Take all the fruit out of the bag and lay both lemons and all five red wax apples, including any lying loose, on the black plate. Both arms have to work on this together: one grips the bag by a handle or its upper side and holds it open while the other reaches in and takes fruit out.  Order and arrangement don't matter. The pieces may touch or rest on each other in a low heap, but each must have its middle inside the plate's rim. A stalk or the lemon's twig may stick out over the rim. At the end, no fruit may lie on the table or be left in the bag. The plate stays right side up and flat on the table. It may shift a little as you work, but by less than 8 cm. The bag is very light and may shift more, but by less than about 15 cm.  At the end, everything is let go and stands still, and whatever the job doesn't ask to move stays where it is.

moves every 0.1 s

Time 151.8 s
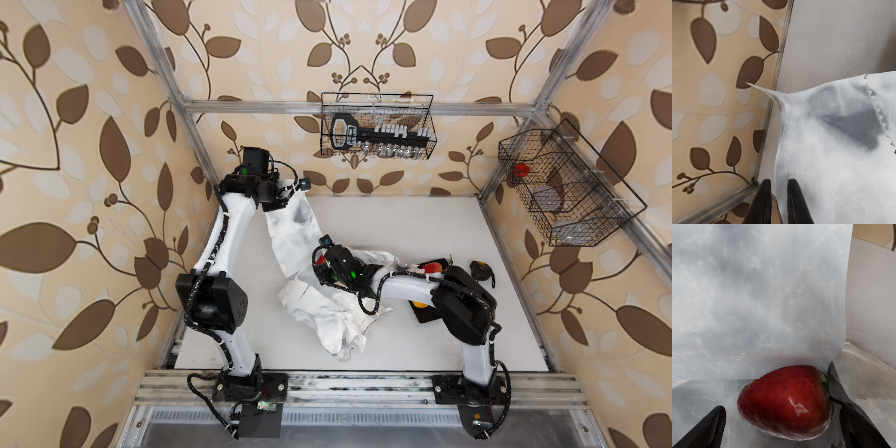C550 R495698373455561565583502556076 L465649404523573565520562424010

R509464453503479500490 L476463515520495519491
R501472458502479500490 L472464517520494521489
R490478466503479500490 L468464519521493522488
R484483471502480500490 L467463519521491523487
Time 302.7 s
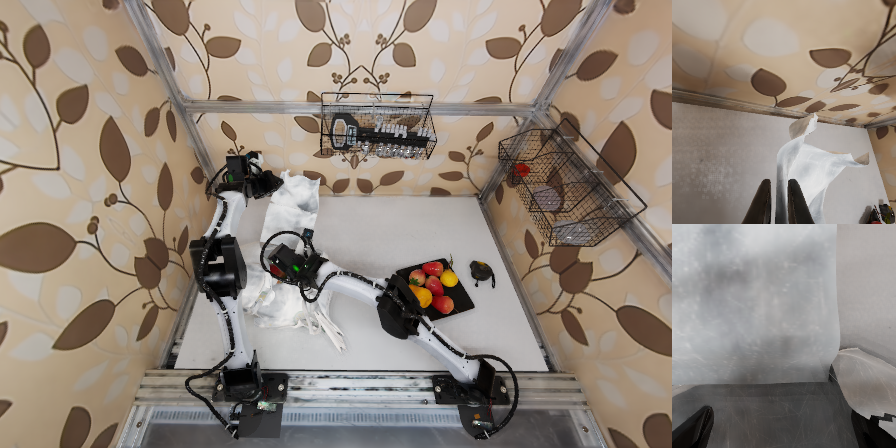C550 R471703385486561578595531492092 L455665435551550570577438488010

L495505499497497499490
L495505499497497499490
L495505499496497499490
L495505499496497499490
R501500500501499496500 L495505499496497499490
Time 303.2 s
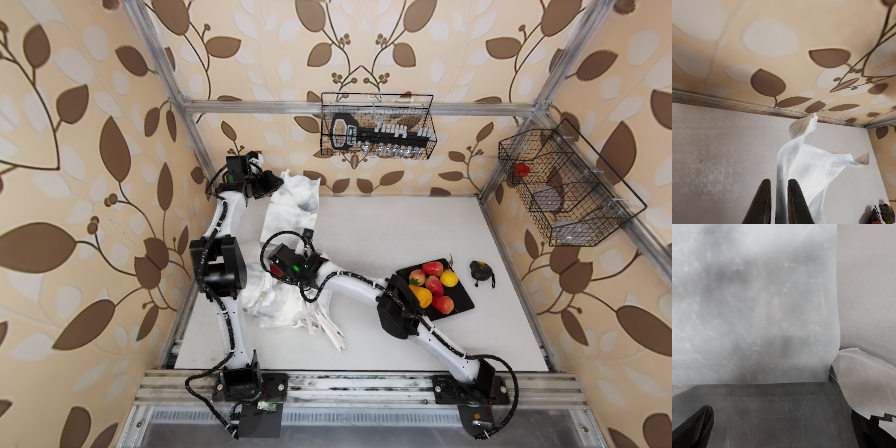C550 R471703385486561578595531492092 L455665435551550570577438488010

R503499501502499493500 L495505499496497499490
R504498501504499490500 L495505499496497499490
R505498502505500488500 L495505500496497499490
R506498502506501487500 L495506499496496498490
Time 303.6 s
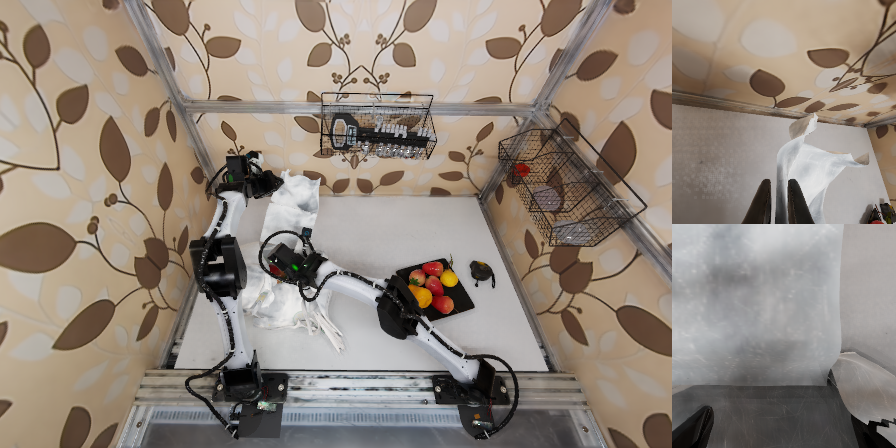C550 R471703385488561579596527493092 L455664435551549571578438487010

R507496502507501485500 L495506499496496498490
R509496500508500483500 L495508498494496498490
R510494500508500480500 L496509498494496498490
R511493499508499478500 L496510498493496499490
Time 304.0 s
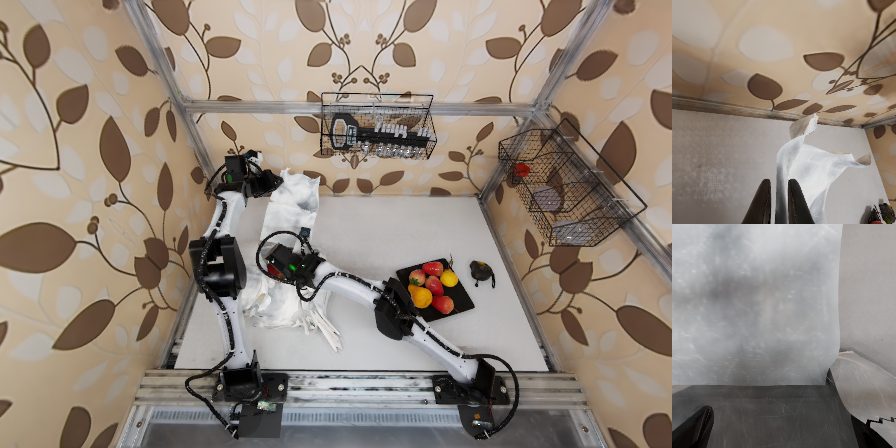C550 R471702386492558581597524492092 L455663435552548571577438485010

R511492499509499477500 L496511498493496499490
R512491498509498476500 L498512497493496499490
R512490497509498475500 L498512497492496499490
R511489496509498474500 L498513497493496499490
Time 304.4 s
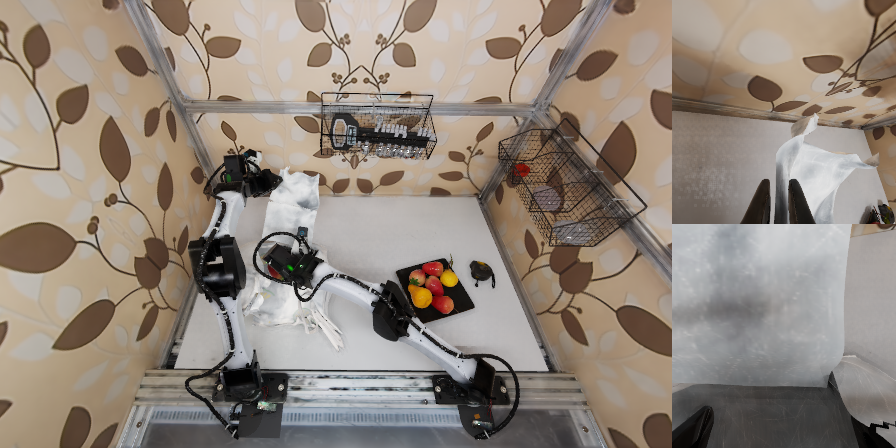C550 R472702388497555583598517493092 L454663436552547571577438485011

R510489495509498474500 L498513497493496500490
R509488494508498474500 L498514497492496500490
R507488493508497474500 L498515497492496499490
R506487492507497474500 L498516497492496499490
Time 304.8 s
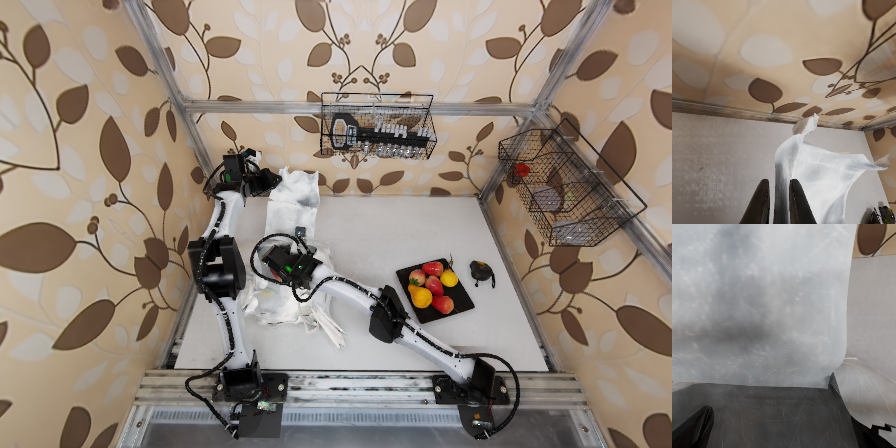C550 R474700389504549587599507491092 L454662436551547572577438485012

R504487491506497473500 L500516497492497499490
R502487490506496473500 L500516497492497500490
R500487489505496473500 L501517497492498500490
R497489488503496477500 L502516497492498500490
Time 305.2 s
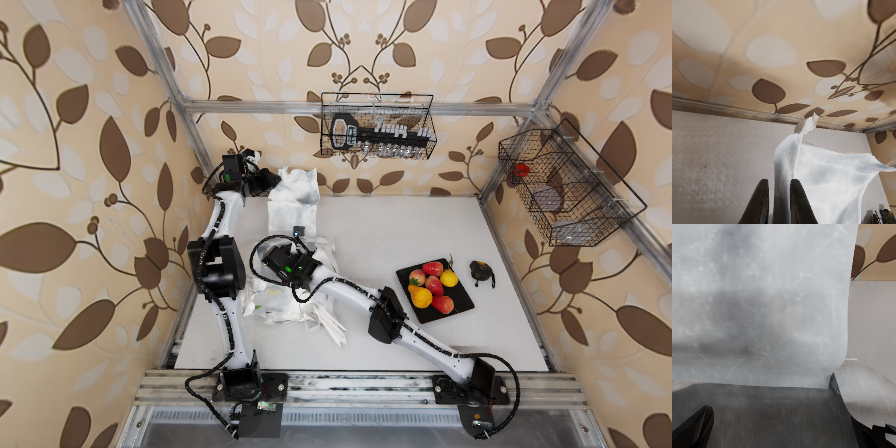C550 R477698391512542590599494490092 L453662436549548573578438488013

R493491487502495481500 L503515496493499499490
R490494486500495485500 L504515497493499499490
R488497485499495488500 L505514496493500498490
R486499485498495490500 L506513496494500498490
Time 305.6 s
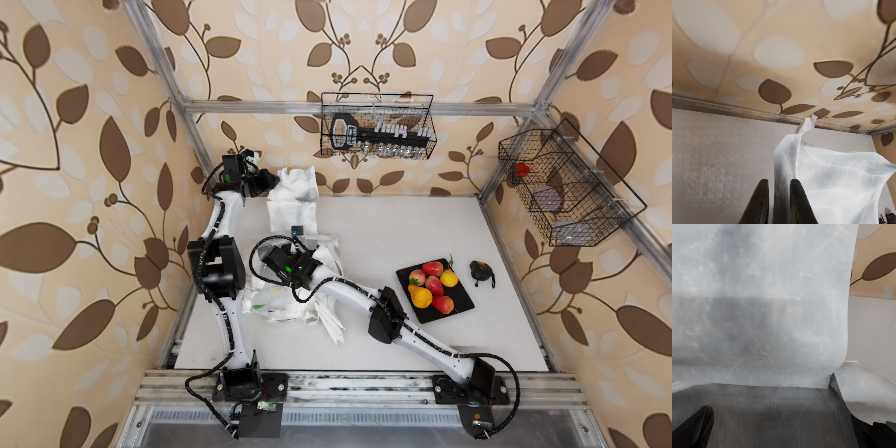C550 R479696391516538591598485489092 L452663436547549573579440490013

R485500484497495492500 L507513496494501497490
R486502486497495494500 L508512496494501497490
R486503487496495496500 L509511496494501496490
R486505488496496498500 L511509497495502496490
